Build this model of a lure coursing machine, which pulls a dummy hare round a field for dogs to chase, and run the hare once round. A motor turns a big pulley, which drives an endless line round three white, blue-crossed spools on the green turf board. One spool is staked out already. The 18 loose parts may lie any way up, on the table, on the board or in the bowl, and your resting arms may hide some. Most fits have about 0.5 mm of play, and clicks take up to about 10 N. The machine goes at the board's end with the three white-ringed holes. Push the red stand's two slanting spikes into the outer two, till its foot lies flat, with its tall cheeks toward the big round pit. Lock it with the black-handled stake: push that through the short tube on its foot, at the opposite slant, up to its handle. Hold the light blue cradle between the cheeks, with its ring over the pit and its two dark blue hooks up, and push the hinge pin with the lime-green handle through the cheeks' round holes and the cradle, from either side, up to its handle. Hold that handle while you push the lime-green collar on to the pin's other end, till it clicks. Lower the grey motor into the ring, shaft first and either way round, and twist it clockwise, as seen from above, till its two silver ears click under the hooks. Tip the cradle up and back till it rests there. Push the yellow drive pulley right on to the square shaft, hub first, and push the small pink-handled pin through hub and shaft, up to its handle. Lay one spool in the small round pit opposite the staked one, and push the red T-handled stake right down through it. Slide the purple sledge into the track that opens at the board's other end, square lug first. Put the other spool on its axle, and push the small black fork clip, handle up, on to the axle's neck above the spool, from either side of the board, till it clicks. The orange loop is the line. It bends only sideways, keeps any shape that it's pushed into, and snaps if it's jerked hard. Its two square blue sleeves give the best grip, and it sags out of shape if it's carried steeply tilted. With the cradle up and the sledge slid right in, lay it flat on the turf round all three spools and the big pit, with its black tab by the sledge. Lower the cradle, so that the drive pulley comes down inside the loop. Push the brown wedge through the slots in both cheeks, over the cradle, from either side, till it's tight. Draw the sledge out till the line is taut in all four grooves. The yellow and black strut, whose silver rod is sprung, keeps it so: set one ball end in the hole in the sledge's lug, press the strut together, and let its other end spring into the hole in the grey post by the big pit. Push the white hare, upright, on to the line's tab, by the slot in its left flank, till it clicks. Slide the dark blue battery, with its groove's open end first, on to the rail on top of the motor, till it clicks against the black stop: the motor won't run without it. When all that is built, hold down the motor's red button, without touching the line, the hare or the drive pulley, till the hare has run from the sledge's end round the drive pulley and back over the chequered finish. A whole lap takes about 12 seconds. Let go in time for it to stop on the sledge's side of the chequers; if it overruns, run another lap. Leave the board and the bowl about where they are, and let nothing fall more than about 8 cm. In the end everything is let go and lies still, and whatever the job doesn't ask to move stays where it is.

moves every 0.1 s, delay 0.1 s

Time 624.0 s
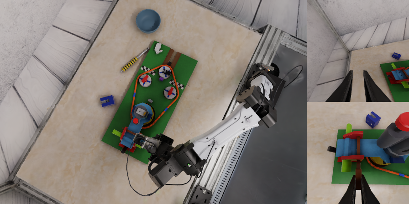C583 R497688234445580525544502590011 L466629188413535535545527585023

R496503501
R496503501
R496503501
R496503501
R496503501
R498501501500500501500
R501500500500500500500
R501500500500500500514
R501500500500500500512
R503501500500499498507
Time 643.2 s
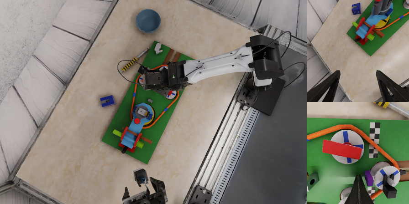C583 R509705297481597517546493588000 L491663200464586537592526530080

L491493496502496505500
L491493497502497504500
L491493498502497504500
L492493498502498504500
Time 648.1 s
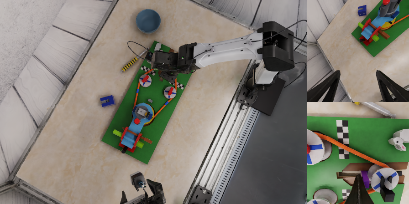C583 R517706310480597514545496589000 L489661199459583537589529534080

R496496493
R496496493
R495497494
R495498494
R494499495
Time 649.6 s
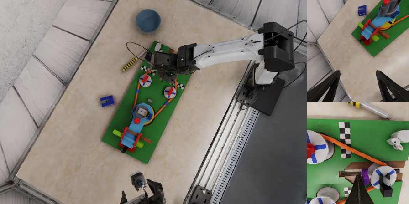C583 R516704310480597515546495589000 L489661199459583537589529534080

hold
hold
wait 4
R499489501499493498500 L498501497501493498500
R497477501497487496500 L496501493503485497500
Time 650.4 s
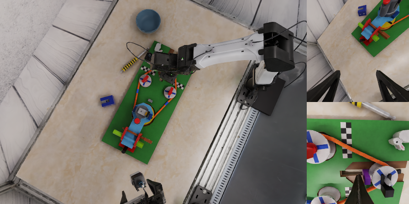C583 R516704309480597514545496589000 L488661199459583537589529535080

R491472506496481497500 L494501491504480496500
R488475510495477497500 L494501490504478496500
R492490514495475495500 L494501490504479496500
R493500512495473495500 L494501490503481497500
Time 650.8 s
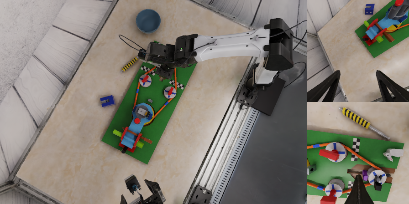C583 R509694311475597508531500595000 L487661197456584533583524550080

R493504510495471496514 L496501493502487498500
R491504508494471498507 L497501495501491499500
R488501509494471501508 L498501497500495499500
R487501510494471502500 L499501498
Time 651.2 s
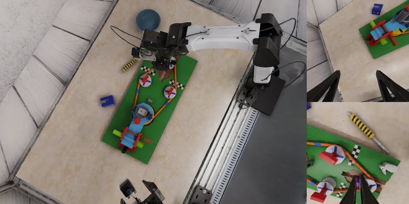C583 R504694316476597498507503600008 L486661196454584530577521561080

R487501509495471503510 L499501498
R486501509495471504507
R487502508495472505510
R487502508495472506507
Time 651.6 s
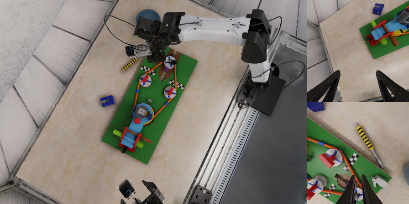C583 R497693320472595489482506598018 L486661195454584529576520562080

R488502508495472507509
R487501507496472508506
R486502507496473509500
R485503507496474510500
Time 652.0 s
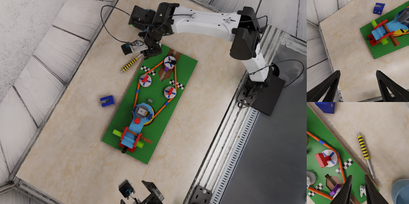C583 R491693325468592480458505591028 L486662195454584528576521562080

R486507504496477509500
R489511502497481508500
R492512499497485506500
R494510498497488505500
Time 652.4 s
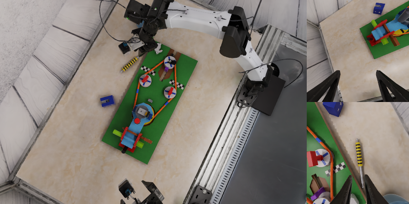C583 R485694327464589472441501581029 L486662195454584528576521562080

R493507499497491504500
R495507500497494503500
R496509499497495502500
R498511499497496501500
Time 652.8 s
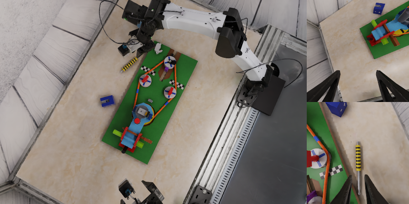C583 R482696327463588470435499576029 L486662195454584528576521562080

R497511499497496502500
R498508499497497502500
R499505499497497501500
R501505499497498500500
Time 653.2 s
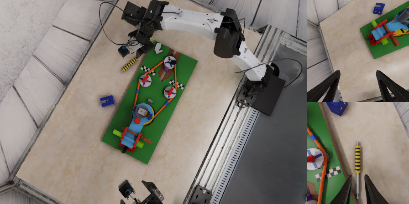C583 R481698327462587469433498574029 L486662195454584528576521562080

R502505499497498500500
R504505498496499499500
R504505499496499499500
R504505499497499499500
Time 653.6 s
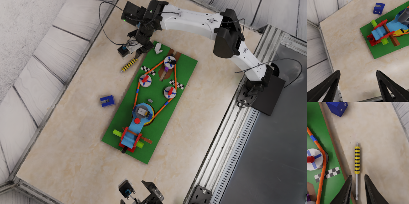C583 R480698327462587468432497573029 L486662195454584528576521562080

R504505500
R503504499
R503504498
R503503498
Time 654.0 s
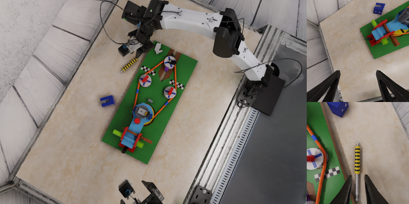C583 R481699327462586466432498573029 L486662195454584528576521562080

R502503499
R502502499
hold
hold
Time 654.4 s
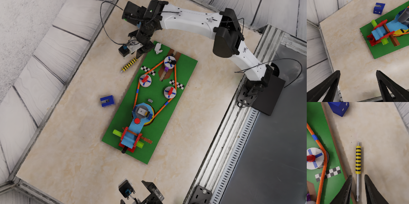C583 R481699327462586466432499573029 L486662195454584528576521562080

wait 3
R495505499
R492511498501501501500
R490517496
R489520496
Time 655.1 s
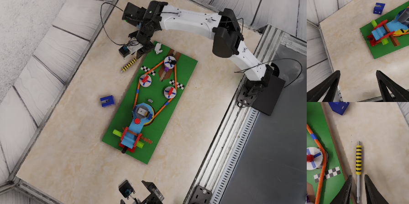C583 R481701327463586465432500573029 L486662195454584528576521562080

R491516495
R491513495
R492511496
R492510497
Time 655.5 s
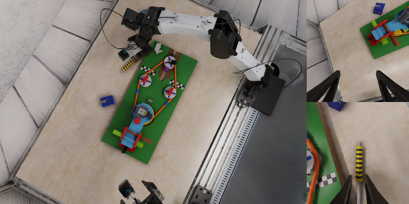C583 R480706325463586465432500573029 L486662195454584528576521562080

R493512497501502500500
R494510498
R494509498
R495509498
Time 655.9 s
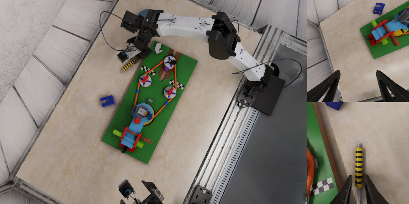C583 R479708324462586465432500573029 L486662195454584528576521562080

R494509497
R495508498
R496506499
R497505500
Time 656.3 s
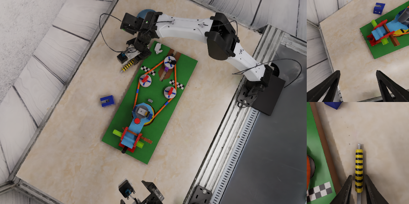C583 R478710323462586465432500573029 L486662195454584528576521562080

R497504501
R497504501
R497504501
R498503500
R498501500
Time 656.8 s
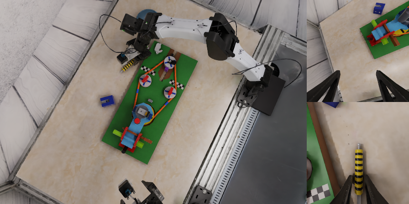C583 R478711323462586465432500574029 L486662195454584528576521562080

R498499500
hold
hold
hold
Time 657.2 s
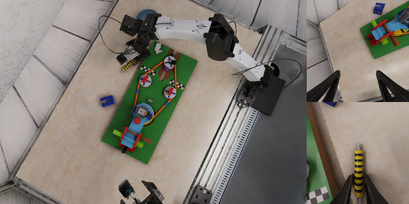C583 R477711323462586466433500574029 L486662195454584528576521562080

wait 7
R500499501501500500472
R500499501501500500472
R500499501500500500486
R500499501500500500486
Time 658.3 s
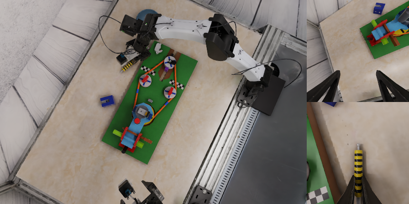C583 R477711323462586467433499574015 L486662195454584528576521562080

R500499501500500500486
hold
hold
hold
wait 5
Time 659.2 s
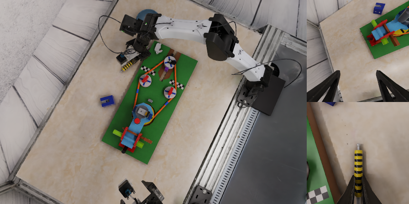C583 R477711323462587467433499574015 L486662195454584528576521562080

hold
R504486496499499498490 L499500499503494499500
R508472494498498496490 L499500497505488497500
R509460492499497498490 L498500497506486497500
R511456489499496499490 L498500496505486497500
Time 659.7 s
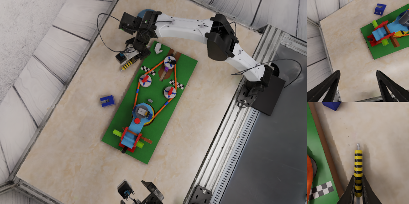C583 R477706323463587467433500574015 L486662195454584528573518566080

R514457486499496498490 L498500497505488498500
R515448481500494500490 L499500497503491498500
R514438477501492504490 L499500498502494499500
R516439475501491505490 L499500499501497500500
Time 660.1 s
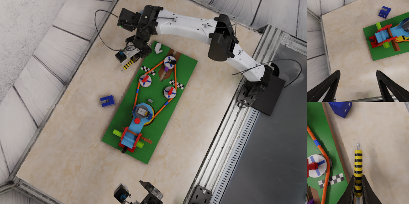C583 R480699321467588465431503572015 L486662194453584526566514573080

R520442471501490506490
R524448467500489506490
R526459466500488505490
R527471463499487504490
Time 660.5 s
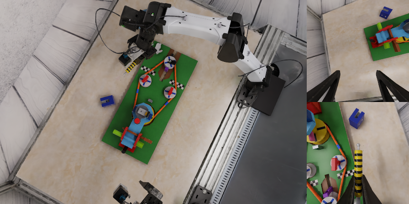C583 R485686314468588464425499566015 L486662194453584526565514575080

R529481461499487504490
R528487462499487504490
R526493465499488505490
R521498469499489507490
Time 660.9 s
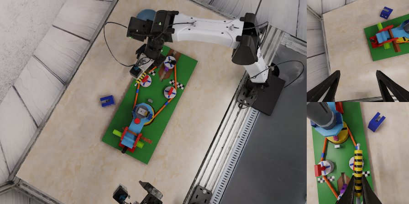C583 R495685303475588460418503557015 L485662194452584526565514575080

R521503473498491506490
R512498480499493507490
R507497484499494507490
R505496487499495507490
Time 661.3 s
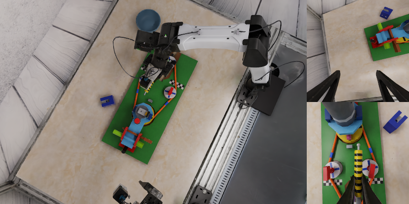C583 R502691296479588458413504550015 L485661194452584526565514575080

R508498488498496506490
R509497488498496505490
R505493489498497505490
R504490490498497505490
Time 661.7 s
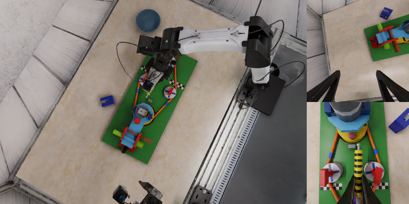C583 R503695294479588457412503548015 L485661194452584526565514575080

R505490490498497505490
R507492491498497504490
R508492490498497504490
R507492490498497504490
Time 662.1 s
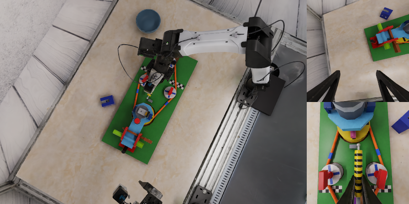C583 R504697293480588457412503547015 L485661194452584526565514575080

R506490491498498504490
R505488492498498504490
R504486492498498504490
R504485493498498504490
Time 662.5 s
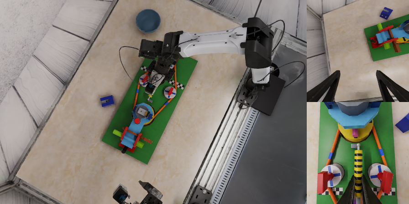C583 R505699293480588457411503546015 L485661194452584526565514575080

R504485493498498504490
R504485493498498504490
R504485493498498504490
R503486494498498504490
R501492495499499503490
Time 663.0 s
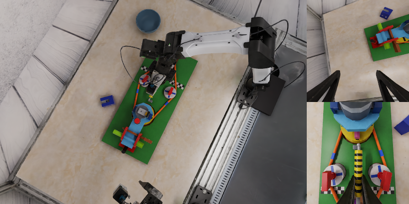C583 R506696292479587456411501545015 L485662194452584526565514575080

R501499498
R501503499
R500503500
R500502501
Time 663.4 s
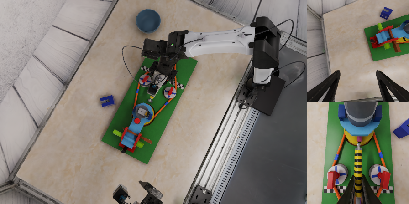C583 R506694291478586455411500545015 L485662194452584526565514575080

R500502501
R500502501
R500502501
R500502501
R500502501
R500502501
R500502501
hold
R500502501
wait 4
R498503498
R497504495
R495505493
R495506491
R493506490499500500490
R491504490499500501490
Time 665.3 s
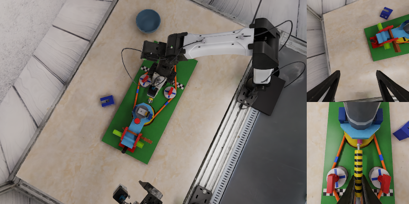C583 R505695289478586455410500544015 L485662194452584526565514575080

R492503493
R494504495496500502490
R495505498493500504490
R497507498491500504490
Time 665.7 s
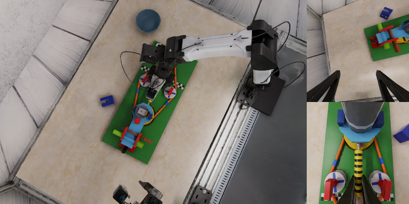C583 R504696287477586454410499543015 L485662194452584526565514575080

R498509498489500504490
R498507500490500504490
R499507500491500504490
R500507499492500503490
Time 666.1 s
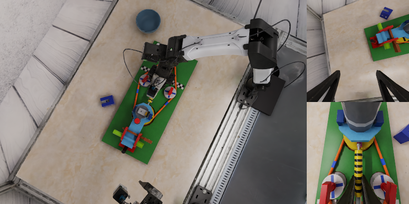C583 R504698287474581447411500545015 L485662194452584526565514575080

R500505498494499502490
R498502498496499502490
R498501498497499502490
R499502499
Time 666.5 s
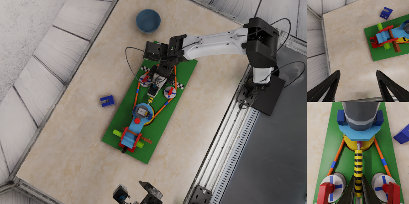C583 R504699287472578444411500545015 L485662194452584526565514575080

R500502499
R501502500
R501502500
R501502500
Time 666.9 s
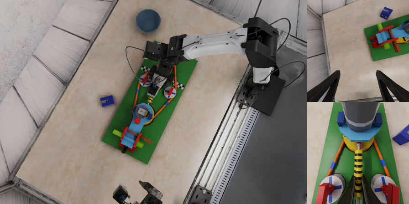C583 R504699287472577443410500544015 L485662194452584526565514575080

hold
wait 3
R502500502
R503500505
R504501506
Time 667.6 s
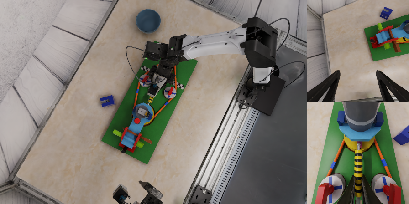C583 R504700287472577443410500544015 L485662194452584526565514575080

R504500507
R504499506
R504499506
R504499506
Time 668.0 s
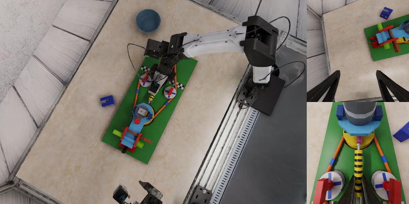C583 R505700289472577443411500545015 L485662194452584526565514575080

R504499507
R504500507
R503501507
R503501507
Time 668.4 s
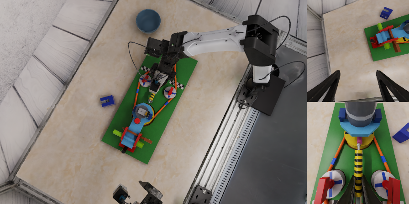C583 R505700289471575441410500544015 L485662194452584526565514575080

R503501507
R502502507503501499490
R502502507503501499490
R502501507503501499490
R502501506503501499490
R502501506
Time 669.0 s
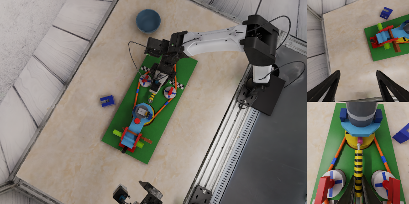C583 R506700289472575440410500543015 L485662194452584526565514575080

R502501506
R501501505
R501500504
R501500502
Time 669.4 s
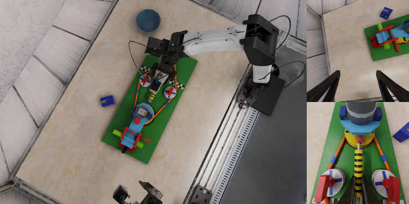C583 R506700290472576441410500543015 L485662194452584526565514575080

hold
hold
hold
R500498500
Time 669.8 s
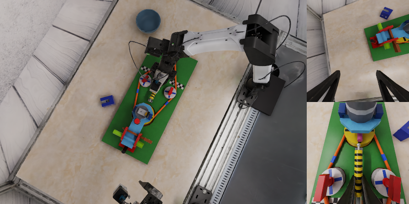C583 R506700290472576442410500544015 L485662194452584526565514575080

R500498500
R500498500
R500498500
R500498500
R500498500
R500498500
R502500503
R503501506502500500490
R503501506
R503502506
R504502507503500499490
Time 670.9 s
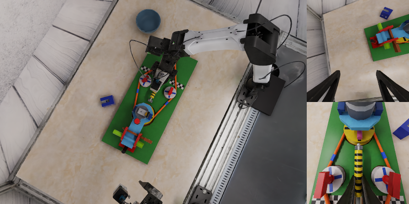C583 R507701291472577443410500544015 L485662194452584526565514575080

R504502506
R504503508503500498490
R504503509503500498490
R504502508
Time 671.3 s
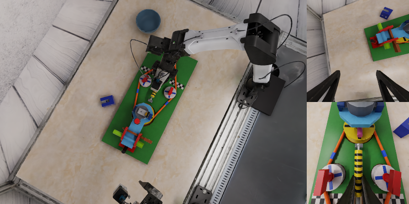C583 R507701292472578444410500544015 L485662194452584526565514575080

R503502507
R502501505
R502501505
R502501505
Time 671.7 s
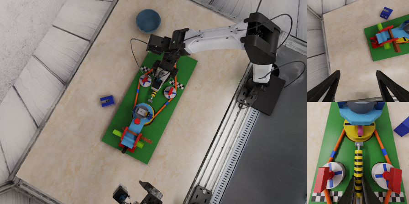C583 R508701293472578444410500544015 L485662194452584526565514575080

R502501505
R502501504
R502501504
R503503507503501498490
R504504509505501497490
R504505509505501497490
R503506508506501496490
R502506506508502495490
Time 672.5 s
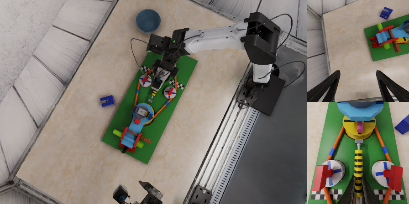C583 R508702295473580446410499544015 L485662194452584526565514575080

R501507504509501495490
R500506502509501495490
R499505501507501495490
R499503502505502496490
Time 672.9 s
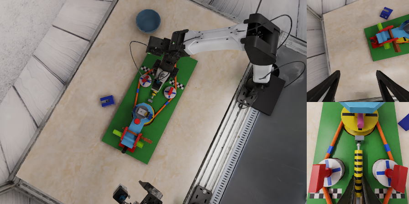C583 R508704295475584451410498544015 L485662194452584526565514575080

R499503503503502496490
R499502502502501497490
R499502502502501497490
R499502502502501497490
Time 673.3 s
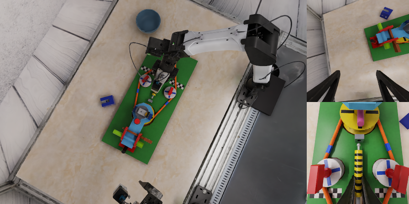C583 R509704295476585453410498544015 L485662194452584526565514575080

R499502501502501497490
R499502501502501497490
R498502500502501497490
R498502499502501497490
R497502498502501497490
R497502497501501497490
R496501496
R495501495
